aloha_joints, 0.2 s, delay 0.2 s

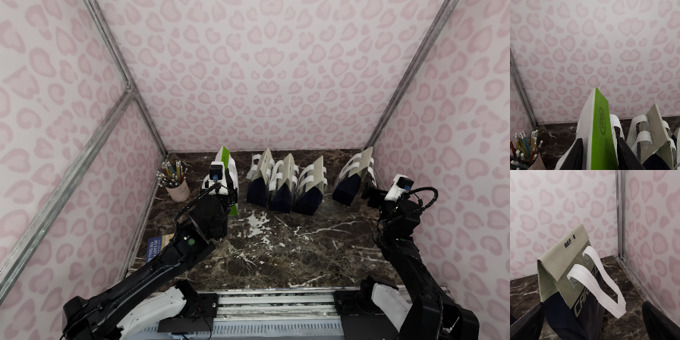R joints -19 55 22 29 -7 7, 339 -394 237, 98 -19 -8, -20 -97 -14, 89. L joints -47 54 46 10 -46 5, 303 168 371, 100 0 1, 0 -100 -4, 32. Camera -103 70 877, 63 0 -77, -2 -100 -1
[-0.813, 0.934, 0.808, 0.167, -0.806, 0.079, 0.35, -0.333, 0.953, 0.378, 0.509, -0.126, 0.125, 1.00]

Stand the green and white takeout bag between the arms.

[-1.118, 1.008, 0.791, 0.189, -1.190, 0.060, 0.00, -0.333, 0.953, 0.378, 0.509, -0.126, 0.125, 1.00]
